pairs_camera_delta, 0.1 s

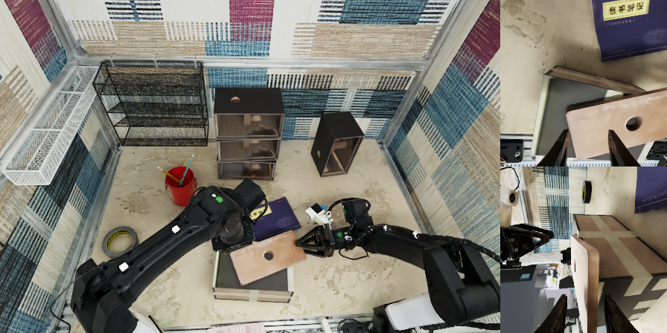R 144 226 817, -98 20 5, 16 57 80, 37. L -35 199 756, 10 49 86, 96 -27 4, 36. Camera 888, 3 -64 -77

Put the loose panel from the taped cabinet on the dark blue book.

R: position x=+0 y=+3 z=+4 rotation rx=-0.5 ry=+0.5 rz=+0.3 grip=-1 | L: position x=-32 y=-38 z=+10 rotation rx=+7.3 ry=+1.4 rz=+8.7 grip=-1
